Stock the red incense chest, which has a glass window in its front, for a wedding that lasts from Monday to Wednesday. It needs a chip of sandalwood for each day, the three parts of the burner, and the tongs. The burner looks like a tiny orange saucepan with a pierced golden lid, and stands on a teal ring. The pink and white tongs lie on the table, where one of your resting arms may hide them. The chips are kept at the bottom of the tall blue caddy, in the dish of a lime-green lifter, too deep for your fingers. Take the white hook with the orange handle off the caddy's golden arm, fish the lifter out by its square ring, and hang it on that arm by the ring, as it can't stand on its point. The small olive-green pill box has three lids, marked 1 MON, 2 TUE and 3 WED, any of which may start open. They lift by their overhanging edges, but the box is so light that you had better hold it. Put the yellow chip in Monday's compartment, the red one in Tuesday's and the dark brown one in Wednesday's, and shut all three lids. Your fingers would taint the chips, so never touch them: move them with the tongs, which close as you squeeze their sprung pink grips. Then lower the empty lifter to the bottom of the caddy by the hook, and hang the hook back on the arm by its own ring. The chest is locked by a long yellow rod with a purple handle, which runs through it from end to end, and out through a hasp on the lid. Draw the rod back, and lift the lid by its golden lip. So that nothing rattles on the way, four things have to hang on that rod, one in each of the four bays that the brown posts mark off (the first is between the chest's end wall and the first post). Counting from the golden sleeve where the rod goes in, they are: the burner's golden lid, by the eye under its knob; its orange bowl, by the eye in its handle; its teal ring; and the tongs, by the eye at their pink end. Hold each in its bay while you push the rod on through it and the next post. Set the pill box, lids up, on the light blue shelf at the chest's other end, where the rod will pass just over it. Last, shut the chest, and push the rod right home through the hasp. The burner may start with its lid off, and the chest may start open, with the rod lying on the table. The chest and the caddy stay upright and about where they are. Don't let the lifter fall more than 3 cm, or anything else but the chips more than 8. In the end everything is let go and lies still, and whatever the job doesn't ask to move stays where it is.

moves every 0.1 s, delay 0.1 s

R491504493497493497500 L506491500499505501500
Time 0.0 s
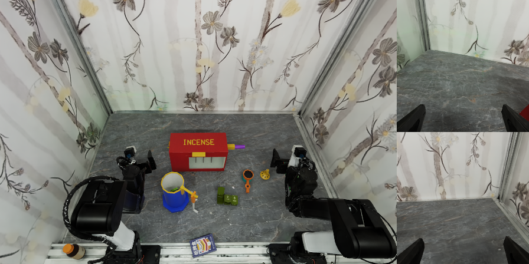C551 R598686374504507600600501496095 L437697376485518597598488517096

R482509487495486495500 L512482501497511502500
R475512481493480493495 L517472501497516503500
R471512479492477491495 L520466503497519504500
R468515478491474490495 L522469504494521505500
R466518477490473490500 L525474503492523505500
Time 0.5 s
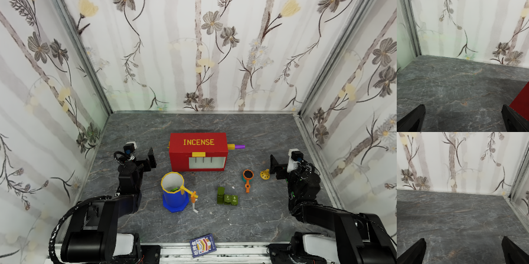C551 R593688369488512599599495512090 L441688375497518598599490505096

R465522476488473490500 L527474502491524506494
R465524475487473490500 L528473500490526506494
R466524474487473491495 L529470498491527506495
R467523474488473491495 L530467497491528506500
R467519475489473491495 L531466495491528506500
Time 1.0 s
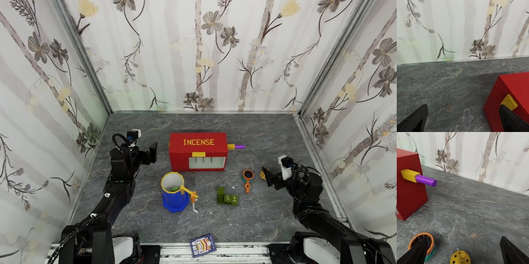C551 R582694360462527588590488543086 L449676378522527594598495479089

R467513476490473491500 L531465494491529506500
R467509477491473491495 L532467491492529506500
R466509476492472491500 L532473489491529506500
R465511473491472492500 L537482485491529505494
R466512472490472492500 L541485481491529505494
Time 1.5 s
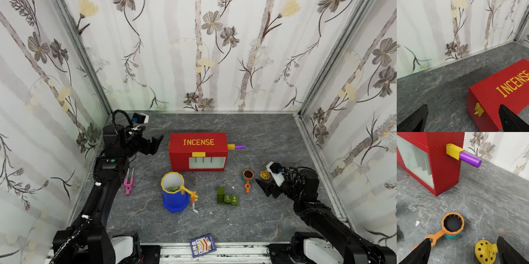C551 R572701352442543570572485568079 L459660378548536580586499449087

R469512473490474493495 L545492476493528505494
R472510475491475494495 L549497472495527504500
R477508478493479495500 L543501473496523503500
R478506479493481496493 L540503474498520503500
R478504480494482496493 L540501475500519503500
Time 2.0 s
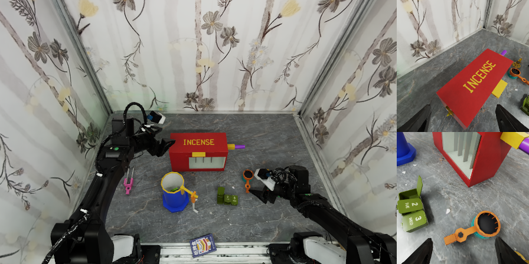C551 R562706344431556547549488586073 L475659371566545560568498427080

R478504480493481497500 L543500474501519502500
R484501485495486498500 L531498481501514501500
R484501484494486498500 L530499481501514501489
R482501483494485498500 L532501479501515501489
R479503481493483497500 L541503475500518502494
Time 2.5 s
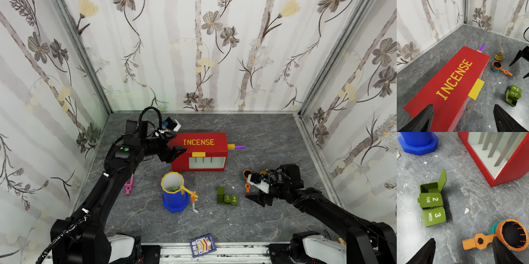C551 R556709339428562531532491594068 L488661364574548547554499416073

R485501485494487498500 L531502481500514501500
R486502484494487498500 L529504482500513502500
R485502483494486498500 L531502481501514501500
R481504481492483497500 L539503476501516502500
R485502484493487498500 L529501483501513501500
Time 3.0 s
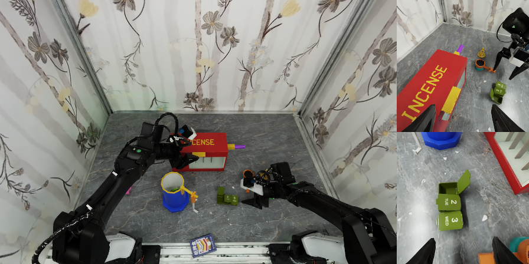C551 R551712334428568515516495599068 L501665356580550532537499407070

R491499489495492499500 L528500484501512502500
R496496492497496501500 L530499484501513502500
R497496493497497501500 L536499481502515502500
R497496494497497501500 L529498484502512501500
R497495494497498501500 L523498488502510501500
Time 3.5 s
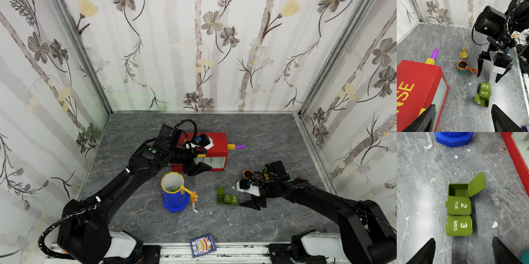C551 R549713332429570508509497600068 L514668349583553517520499402070

R497495495497498501500 L519496491502508501500
R497496496498498502500 L520495491502508500500
R498497498 L518496491502507500500
R498498498 L515495492502506500500
L513494495502506500500
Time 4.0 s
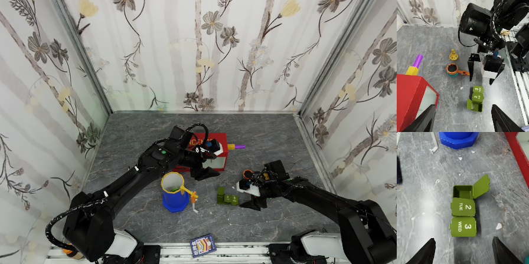C551 R548712331428569505507500600068 L521670344584554508511498401070

L512493496502505500500
L511494496502505500500
L511495494502505500500
L510495495502505500500
L508494497502504500500
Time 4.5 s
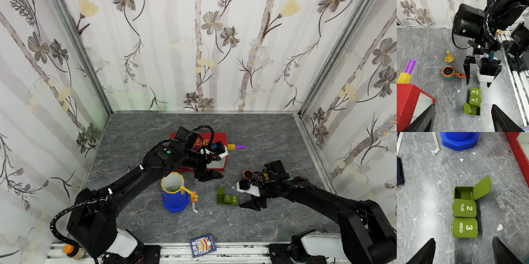C551 R548712331427569505506500600068 L525670343584555505506499400070

L506493498502503500500
L504493499
L503493499
L503493499
L503494499
